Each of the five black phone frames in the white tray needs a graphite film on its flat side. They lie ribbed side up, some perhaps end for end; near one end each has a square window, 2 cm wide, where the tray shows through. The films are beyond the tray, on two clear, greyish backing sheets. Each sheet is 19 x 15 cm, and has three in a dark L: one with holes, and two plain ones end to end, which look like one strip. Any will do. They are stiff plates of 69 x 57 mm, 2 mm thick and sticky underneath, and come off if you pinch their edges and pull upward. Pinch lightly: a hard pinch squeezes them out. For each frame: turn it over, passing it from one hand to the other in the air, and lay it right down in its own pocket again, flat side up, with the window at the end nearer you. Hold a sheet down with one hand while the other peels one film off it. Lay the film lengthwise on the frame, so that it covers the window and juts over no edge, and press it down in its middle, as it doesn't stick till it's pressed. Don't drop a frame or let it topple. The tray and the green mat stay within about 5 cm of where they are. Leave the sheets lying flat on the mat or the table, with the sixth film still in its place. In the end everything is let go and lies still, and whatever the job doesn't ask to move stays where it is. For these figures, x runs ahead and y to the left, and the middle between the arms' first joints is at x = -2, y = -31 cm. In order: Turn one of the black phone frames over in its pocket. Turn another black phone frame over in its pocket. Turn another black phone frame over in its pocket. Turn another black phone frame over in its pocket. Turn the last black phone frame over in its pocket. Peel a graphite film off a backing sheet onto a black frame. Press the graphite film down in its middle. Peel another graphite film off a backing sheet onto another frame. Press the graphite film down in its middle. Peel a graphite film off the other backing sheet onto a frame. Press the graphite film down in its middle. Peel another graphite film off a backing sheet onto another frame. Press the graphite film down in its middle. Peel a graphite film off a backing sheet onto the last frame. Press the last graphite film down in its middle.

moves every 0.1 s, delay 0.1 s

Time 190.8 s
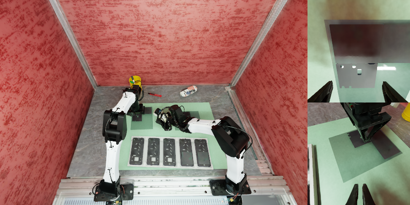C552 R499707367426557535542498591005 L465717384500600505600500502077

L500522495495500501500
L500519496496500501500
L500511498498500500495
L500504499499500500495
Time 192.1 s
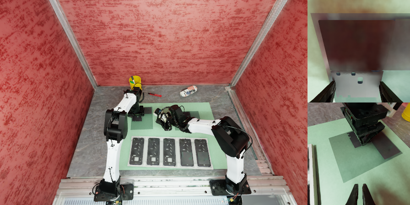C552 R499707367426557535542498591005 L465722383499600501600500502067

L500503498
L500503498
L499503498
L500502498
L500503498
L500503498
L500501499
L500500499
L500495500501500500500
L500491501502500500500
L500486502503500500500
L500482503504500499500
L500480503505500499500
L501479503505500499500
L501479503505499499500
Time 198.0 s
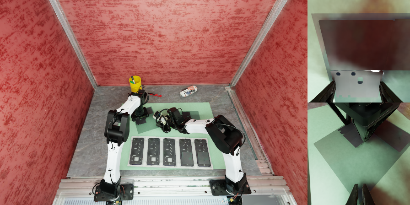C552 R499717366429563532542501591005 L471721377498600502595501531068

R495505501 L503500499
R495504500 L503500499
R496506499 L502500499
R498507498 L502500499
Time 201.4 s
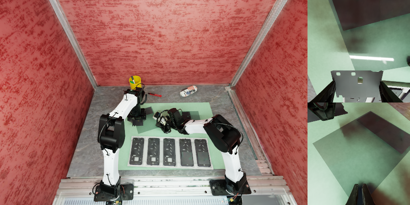C552 R499718367427560532540500592005 L468705363498600496600502501068

R502508497498500497500 L490481465509552497500
R502508497498501497500 L496485464508553497500
R502508497497501498500 L510489462508554497500
R502508497497501497500 L523492460508554497500
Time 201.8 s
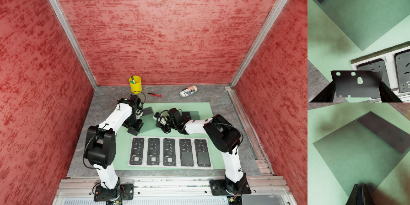C552 R499718367427560532540500592005 L464702347499600499589500454068

R502508497497501497500 L541496458507555497500
R502508497497501497500 L550499457507553497500
R502508497497501497500 L554500457507551497500
R502508497497501497500 L554501456506550496500
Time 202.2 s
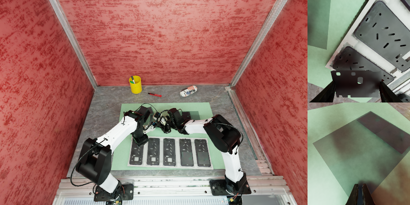C552 R499718367427560532540500592005 L478704329501600502544501410068

R502508497497501497500 L548501463506543496500
R502508497497501498500 L542502470506537496500
R502508497497501497500 L529506482505525496500
R502508497497501497500 L519510492504516496500
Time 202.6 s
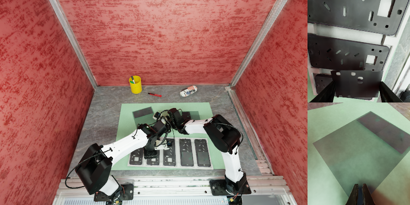C552 R499718367427560532540500592005 L491707317503600502506502400068

R502508497497501497500 L510513501504508497500
R502508497497501497500 L507515505503504497500
R502508497497501498500 L506511506503502497500
R502508497497501497500 L506508506502502498500
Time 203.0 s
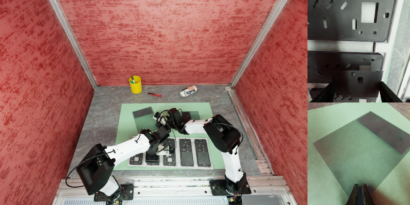C552 R499718367427560532540500592005 L493712314505600504497504400068

R502508497497501497500 L506502506502501498500
R502508497497501497500 L505499505
R502508497497501498500 L504498504
R502508497497501497500 L503498503
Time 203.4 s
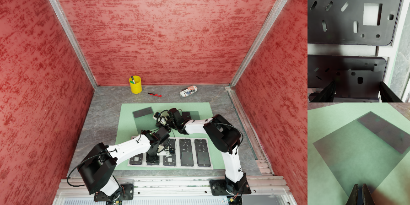C552 R499718367427560532540500592005 L494714315506600505496505400068

R502508497497501497500 L502498503
R502508497497501497500 L502498503
R502508497497501498500 L502498502
R502508497497501497500 L502498502
R502508497497501497500 L502498502
R502508497497501497500 L502498502
R502508497497501497500 L502498502
R502508497497501497500 L502498502
R502508497497501498500 L501499502
R502508497497501498500
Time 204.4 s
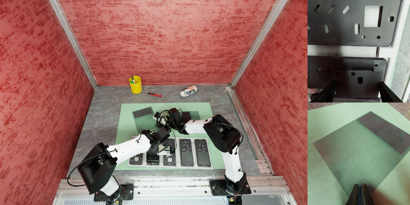C552 R499718367427560532540500592005 L494714316506600505496505400068

R502508497497501497500
R502508497498501497500
R502508497497501497500 L500501500
R502508497497501498500 L500502500
R502508497497501497500 L499506499499500502500
R502508497497501497500 L498508498498500503500
R502508497497501497500 L497508498498500503500
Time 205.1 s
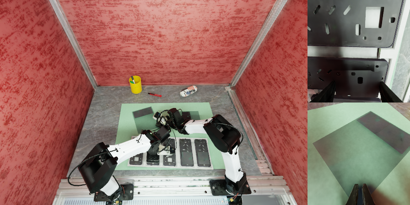C552 R499718367427560532540500592005 L494715316505600504495505400068

R502508497497501497500 L498507498498501502500
R502508497497501498500 L498507498498501502500
R502508497497501497500 L498507498497501502500
R502508497497501497500 L498507498497500502500
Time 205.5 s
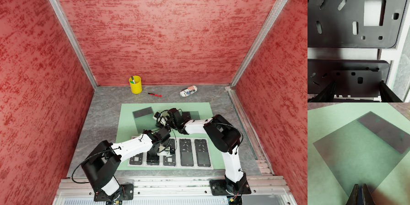C552 R499718367427560532540500592005 L494717315503600503495503400068

R502508497497501497500 L498505498
R502508497497501497500 L499502498
R502508497497501497500
R502508497497501497500 L499501498
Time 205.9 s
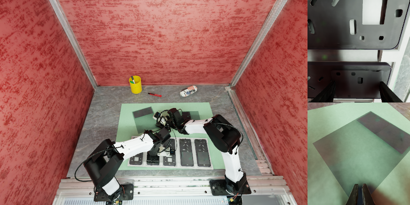C552 R499718367427560532540500592005 L494718315502600501494501400068

R502508497497501497500 L499501498
R502508497497501497500 L499501497
R502508497497501498500 L499501497
R502508497497501497500 L499501497
R502508497497501497500 L499501498
R502508497497501497500 L499501498
R502508497497501497500 L499501498
R502508497497501497500 L499501498
R502508497497501498500 L499501498
R502508497497501497500
R502508497497501497500
R502508497497501497500
R502508497497501497500 L499500500500500500514
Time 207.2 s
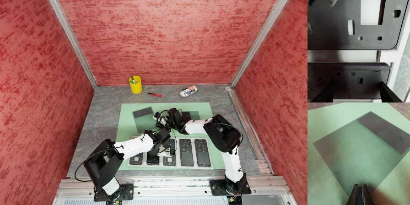C552 R499718367427560532540500592005 L494718315502600501494501400068

R502508497497501497500 L499500500500500500508
R502508497497501498500
R502508497497501497500
R502508497497501497500
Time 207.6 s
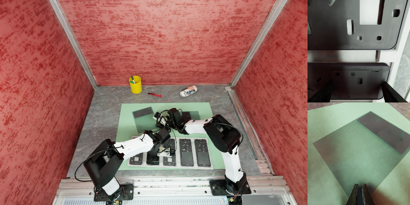C552 R499718367427560532540500592005 L493719315502600500494500400076

R502508497497501497500
R502508497497501497500
R502508497497501497500 L501494502502500499500
R502508497497501497500 L503489503503500497500
R502508497497501497500 L504484504505500495500
R502508497497501497500 L505479505506500494500
R502508497497501497500 L504483504505500495500
R502508497497501498500 L502490502503500497500
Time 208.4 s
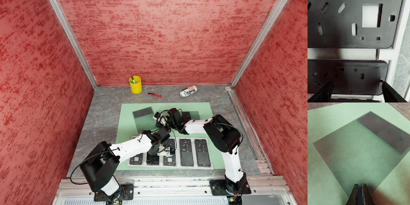C552 R499718367427560532540500592005 L494715315506600504494504400076

R502508497497501497500 L500496501501500500494
R502508497497501497500 L499498501501500501494
R502508497497501497500 L498498501501500502488
R502508497497501497500 L498499501501499502488
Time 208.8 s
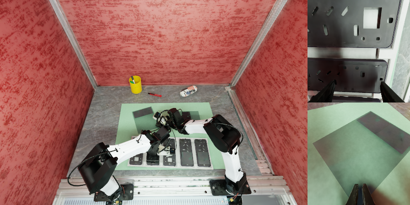C552 R499718367427560532540500592005 L495714316507600505494505400066

R502508497497501497500 L498499502501499502488
R502508497497501497500 L498499502501499502488
R502508497497501497500 L498500502500499502488
R502508497497501497500 L498502502500499503488
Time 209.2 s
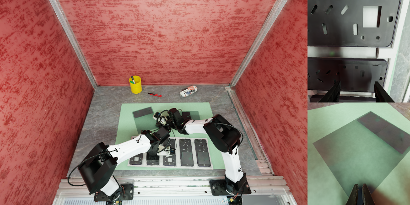C552 R499718367427560532540500592005 L494714315507600505494505400050

R502508497497501497500 L497506501499500504488
R502508497497501497500 L497510500498500505488
R502508497497501497500 L497511500497500505488
R502508497497501497500 L498512500497500505488
